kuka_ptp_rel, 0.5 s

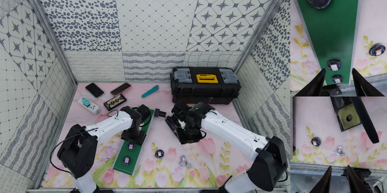R joints 37 89 76 -76 1 29, 216 -138 148, -1 -1 -100, 14 -99 1, 34. L joints -39 100 73 -63 -2 -17, 246 112 85, 0 0 -100, -36 -93 0, 60. Camera -111 59 887, 64 0 -77, 0 -100 0

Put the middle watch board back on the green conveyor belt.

R: PTP_REL {A1 6.89, A2 -7.42, A3 -14.74, A4 6.51, A5 0.02, A6 9.52}
R: GRIP(34.3)
L: PTP_REL {A1 -8.16, A2 6.01, A3 7.13, A4 -1.30, A5 0.44, A6 -8.61}
L: GRIP(59.7)
